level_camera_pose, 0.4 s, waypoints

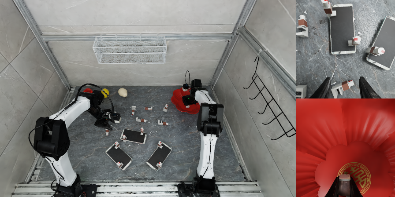R 276 855 686, -12 89 43, 96 0 27, 17. L -215 769 443, 47 88 -12, -25 0 -97, 43. Camera 879, 0 76 65, 100 0 0
R569714422488589543596500527017 L446692361547588488475500403043

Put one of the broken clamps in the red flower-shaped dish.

R568714423487588545596500527000 L446692361547588488475501403044
